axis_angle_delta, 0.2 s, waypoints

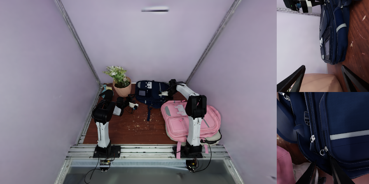R 467 -235 58, 10 19 -98, 97 -23 6, 29. L 457 110 85, 68 -71 -17, -15 9 -98, 85. Camera -51 61 790, 64 1 -77, 0 -100 -1

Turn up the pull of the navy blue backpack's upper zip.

right position: 0.1 -0.2 -2.4; rotation: -0.08 0.95 -0.30 1.5; gripper: 3.0
left rotation: -0.41 -0.78 0.48 0.1; gripper: 8.6
